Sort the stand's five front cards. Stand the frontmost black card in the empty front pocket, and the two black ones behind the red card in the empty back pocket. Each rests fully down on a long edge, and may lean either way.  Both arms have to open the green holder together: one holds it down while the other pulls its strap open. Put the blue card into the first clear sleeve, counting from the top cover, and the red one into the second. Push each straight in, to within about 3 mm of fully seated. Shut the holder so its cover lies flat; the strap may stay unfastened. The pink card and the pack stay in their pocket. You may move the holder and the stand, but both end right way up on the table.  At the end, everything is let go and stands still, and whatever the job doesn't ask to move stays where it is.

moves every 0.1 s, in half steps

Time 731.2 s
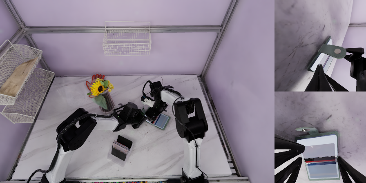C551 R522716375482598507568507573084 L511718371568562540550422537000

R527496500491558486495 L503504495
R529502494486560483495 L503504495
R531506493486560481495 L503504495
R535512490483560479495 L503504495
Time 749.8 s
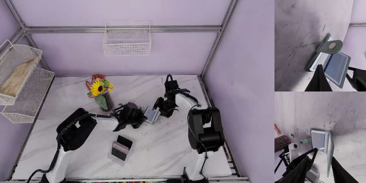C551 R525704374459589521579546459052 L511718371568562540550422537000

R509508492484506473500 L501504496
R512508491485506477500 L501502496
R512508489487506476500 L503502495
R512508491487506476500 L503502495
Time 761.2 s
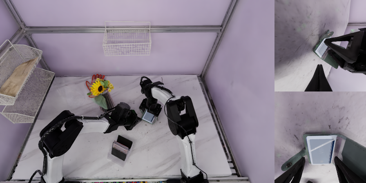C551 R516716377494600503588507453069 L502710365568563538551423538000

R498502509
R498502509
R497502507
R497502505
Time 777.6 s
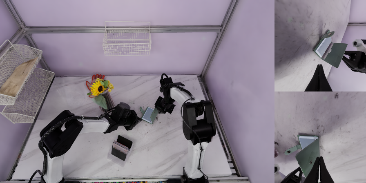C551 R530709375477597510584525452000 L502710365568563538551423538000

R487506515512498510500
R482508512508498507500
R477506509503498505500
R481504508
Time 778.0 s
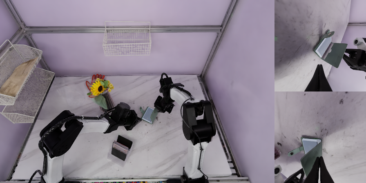C551 R529709378475596514584528454000 L502710365568563538551423538000

R479506507
R480504511498500502500
R478502511498500500500
R484502510
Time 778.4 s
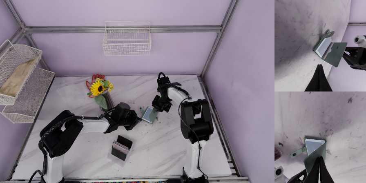C551 R526710379475596514584529454000 L502710365568563538551423538000

R486504503
R492506500
R494506499
R495506497
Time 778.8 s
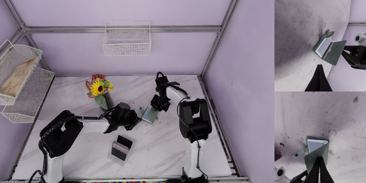C551 R524710380475596514584529454000 L502710365568563538551423538000

R497504497
R499504496
R499504496
R499504496
R499504496
R500504498
hold
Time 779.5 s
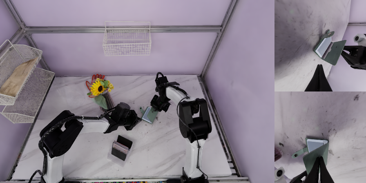C551 R524710380475596513584528454000 L502710365568563538551423538000

hold
hold
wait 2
R500494500506500509500
R502492500512500520500
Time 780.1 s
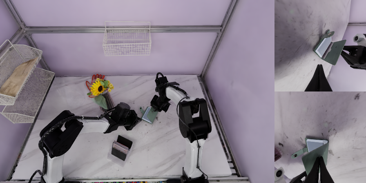C551 R524711380474596513584529454000 L502710365568563538551423538000

R500490500516500527500
R498482502519500533500
R495466515528500537500
R490460521533498538500
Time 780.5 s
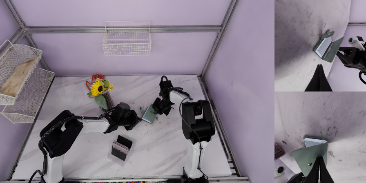C551 R524713378462591516578541453000 L502710365568563538551423538000

R488460519533498538500
R488462519533496538500
R488462519531496538500
R490460519530496536500
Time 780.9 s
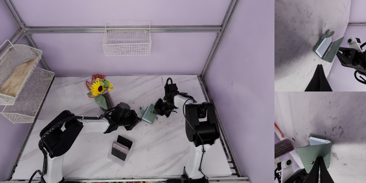C551 R523713378448582524570557456000 L502710365568563538551423538000

R490458519532498536500
R489456517532498536500
R489454515532498536500
R490452519533498538500
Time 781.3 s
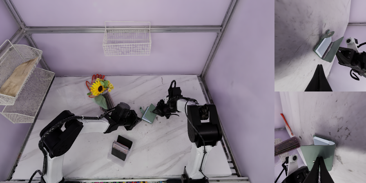C551 R521712379437571530560570461000 L502710365568563538551423538000

R490456519526498525500
R490460519519498512500
R489464517515498503500
R489470515510498498500
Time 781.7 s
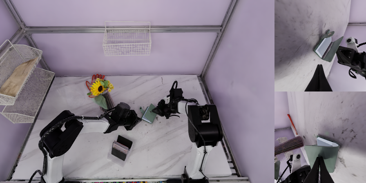C551 R521711380433567533556574464000 L502710365568563538551423538000

R489472517506498490500
R489478515500498482500
R490488510495500477500
R495500505490500473500
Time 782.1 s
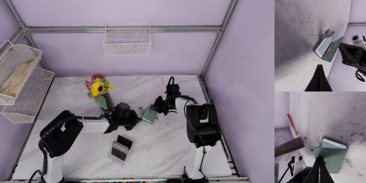C551 R518707383438571533562570465000 L502710365568563538551423538000

R502510498491502479500
R507514494493502485500
R509514492496502493500
R507508496
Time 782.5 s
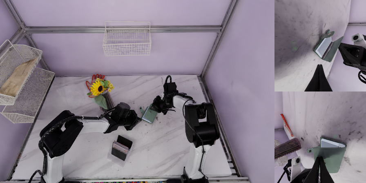C551 R518708383443576530566565462000 L502710365568563538551423538000

R504504501
R504504501
R502502500
hold
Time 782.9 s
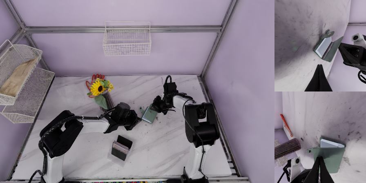C551 R518709383443577530566564462000 L502710365568563538551423538000

R498506500495498487500
R497510503489498476500
R493512504483498467500
R493510504482498463500
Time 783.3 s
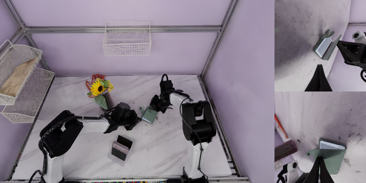C551 R517710385451583526573555460000 L502710365568563538551423538000

R499512496480500463500
R506516490480502463500
R510516488478502464500
R510514488478504466500
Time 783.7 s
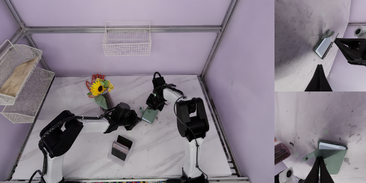C551 R515712385465592519581539457000 L502710365568563538551423538000

R508512490478504466500
R508512488478504466500
R509514486478504464500
R511516483477504462500
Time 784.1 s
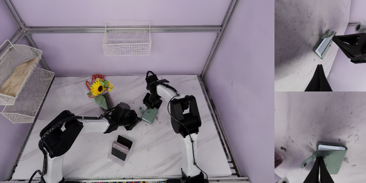C551 R515714386480597511586523455000 L502710365568563538551423538000

R511516483475504460500
R513514483475504458500
R514510481481506469500
R519504475485506479500
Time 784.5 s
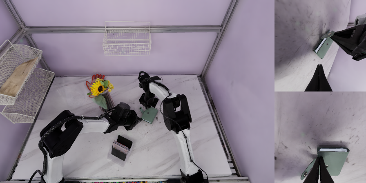C551 R514716387494600504589507454000 L502710365568563538551423538000

R521498475489506486500
R517496484492504490500
R512496491494504493500
R509496494497504495500
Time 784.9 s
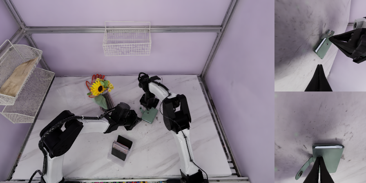C551 R515716385498600501588502453000 L502710365568563538551423538000

R507498494
R505500495
R503500497
hold
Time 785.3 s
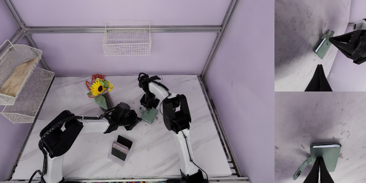C551 R516716384500600500588500452000 L502710365568563538551423538000

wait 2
R500502500
R500504500
R500506500
R502508498
R502510498
R502512498
R502512498
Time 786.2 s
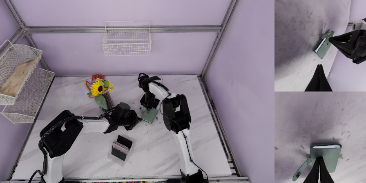C551 R516716384500600500588500452000 L502710365568563538551423538000

R502510498
R501510496
R501510496
R501510496
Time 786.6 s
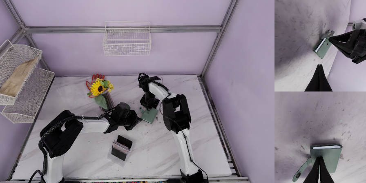C551 R516717384500600501588501452000 L502710365568563538551423538000

R501508496
R501508496
R502506498
R501506496
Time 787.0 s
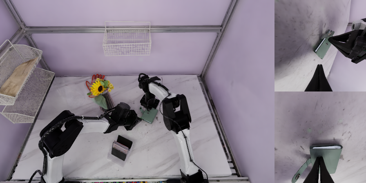C551 R516717384500600501588501452000 L502710365568563538551423538000

R501506496
R501506496
R501504496
R501506496
R501504496
R501504496
R501504496
R501500496
R501496496
R501490496
R501486496
R501468496
R501450496
R501434496
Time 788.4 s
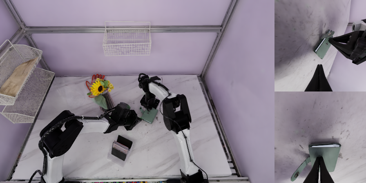C551 R517716384500600499588500452000 L502710365568563538551423538000

R500422502
R498434502
R500452498
R501466496
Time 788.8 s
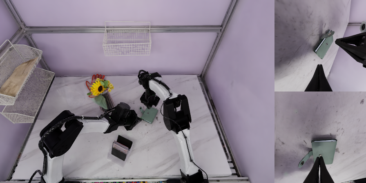C551 R517710384500600499588499452000 L502710365568563538551423538000

R500470500
R498470502
R499470504
R499474504
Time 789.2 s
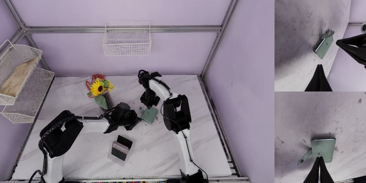C551 R517709383500600498588499452000 L502710365568563538551423538000

R499478504
R498482502
R498484502
R498486502
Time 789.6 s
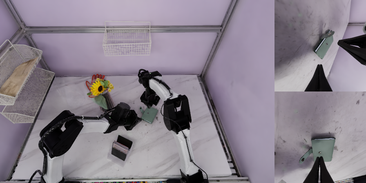C551 R517708384500600499588499452000 L502710365568563538551423538000

R498488502
R498494502
hold
hold
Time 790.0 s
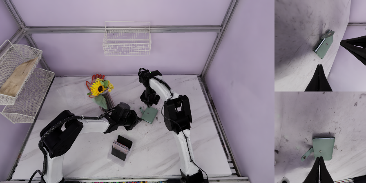C551 R516706384500600500588500452000 L502710365568563538551423538000

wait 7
R518486490498500500528 L501486496
R535470482498500500528 L500474490
R552456466500502500540 L501462485500500500514
R568448457500504502522 L501450484500500500505
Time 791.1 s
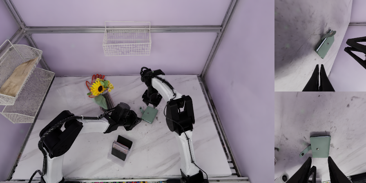C551 R520702382500600501587501451043 L502710364567564537552424539007

R575456449501510504523 L503436475502500500510
R573466449503516505513 L501430469502498498509
R553486460501514506507 L500442473502498498509
R549490463504516507511 L495448466502498500527
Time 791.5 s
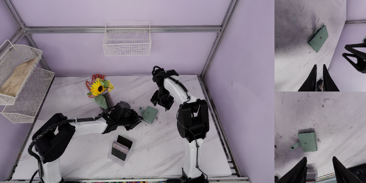C551 R532694374498600502583503445063 L503702360569563537551422537022

R551490462504518509511 L489454457498496502526
R547494463504516509506 L489462457498496502513
R551486462506520509511 L488452454498500500524
R549486463506520511511 L482450455500502500524
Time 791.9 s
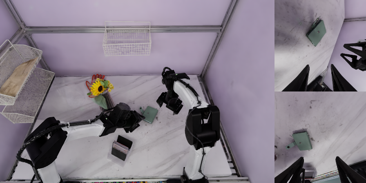C551 R541691367495600505578507438079 L502696354569563536552423536059

R543492464504518509506 L480458457498504500512
R542492468504516509510 L481458459498504500521
R533496472504514507510 L483466461498506502521
R529502471501512506506 L483472461498506502511
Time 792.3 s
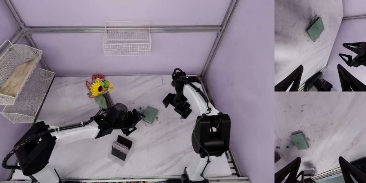C551 R548688362493599508572510431091 L500691350569563535552422535086

R524502476501510506500 L486474462498508502500
R519504482501508506500 L489478468498508502500
R514506487501506506500 L490480473500506502500
R512508487499506504500 L493482475500506500509
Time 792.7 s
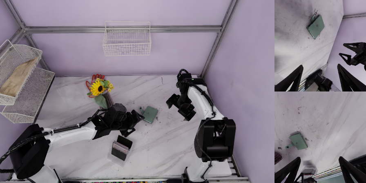C551 R551687359492599509569512428092 L499688347569564534553423535088

R512508487499504504500 L493480475500506500510
R514508487499504504500 L493478475502506500505
R513506485499506504500 L493476475502506500500
R511506485 L493480477502506500500
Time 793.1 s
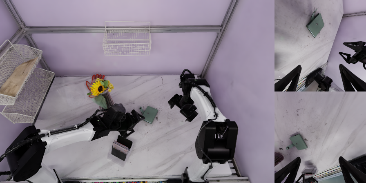C551 R553686358491599510566513426092 L499687345570564533554423535095

R506508489 L494484481502506500500
R502512491 L494488483
R500514492 L495490485
R500514492 L495488487
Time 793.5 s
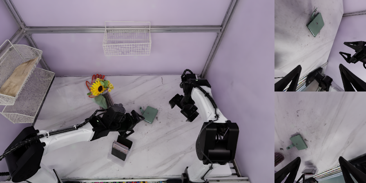C551 R554686358491599510566514426092 L498687344570564532554423534095

R500514492 L497488486
R501508496 L498488490
L498494492
hold
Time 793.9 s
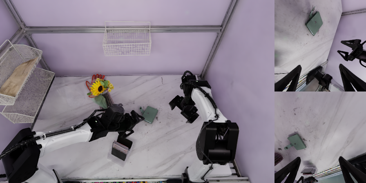C551 R554687357491599509566513426092 L498685343571563532554422532095

hold
hold
hold
hold
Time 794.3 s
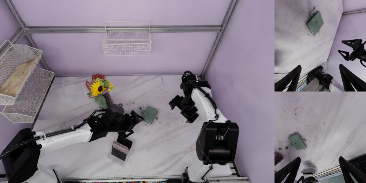C551 R554687357490599509566513426092 L498685343571563532555423533095

hold
hold
hold
hold
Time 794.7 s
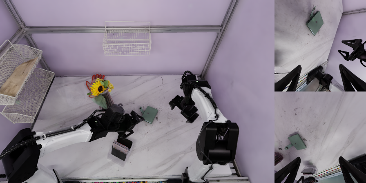C551 R554687357490599509566513426092 L498685343571563532555423533095

hold
hold
hold
hold
